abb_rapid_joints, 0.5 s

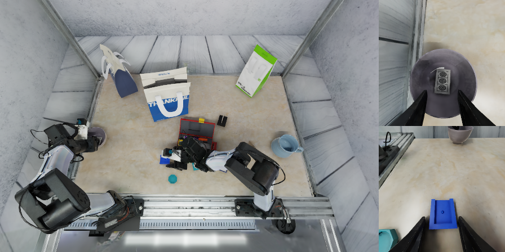R joints 53 115 47 28 -29 -22, 211 100 13, 3 83 -56, 100 -4 -1, 57. L joints 37 85 47 -26 14 32, 286 472 64, 49 5 -87, 5 -100 -3, 52. Camera 0 0 850, 43 0 -90, 0 -100 0
T_ROB_R: MoveAbsJ [53.0,115.2,47.1,27.7,-29.4,-21.9], vmax, fine, tool0;
T_ROB_R: g_MoveTo 57.4;
T_ROB_L: MoveAbsJ [36.8,85.4,46.9,-25.9,14.3,31.7], vmax, fine, tool0;
T_ROB_L: g_MoveTo 52.0;

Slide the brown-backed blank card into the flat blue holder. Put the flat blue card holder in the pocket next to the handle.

T_ROB_R: MoveAbsJ [49.4,106.2,41.8,22.5,-32.1,-24.6], vmax, fine, tool0;
T_ROB_R: g_MoveTo 58.2;
T_ROB_L: MoveAbsJ [36.5,81.3,56.7,-39.4,14.2,31.4], vmax, fine, tool0;
